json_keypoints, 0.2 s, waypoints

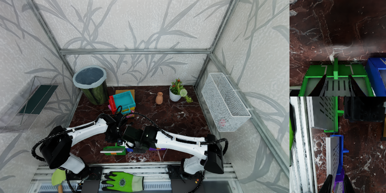R 124 -12 172, 23 26 -94, 97 -3 23, 18. L 177 133 63, -7 -1 -100, 0 -100 0, 34. Camera -116 -58 893, 64 -1 -77, -1 -100 0
{"right": {"points": [96.6, -43.6, 284.0, 105.6, -11.4, 167.2, 142.3, -12.8, 175.8]}, "left": {"points": [185.9, 133.3, 183.2, 177.4, 105.5, 63.6, 177.3, 159.7, 63.4]}}

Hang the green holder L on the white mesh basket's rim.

{"right": {"points": [96.7, -43.5, 284.1, 105.6, -11.4, 167.2, 142.3, -12.7, 175.8]}, "left": {"points": [184.5, 135.1, 180.0, 172.8, 108.4, 60.5, 172.6, 162.7, 60.7]}}
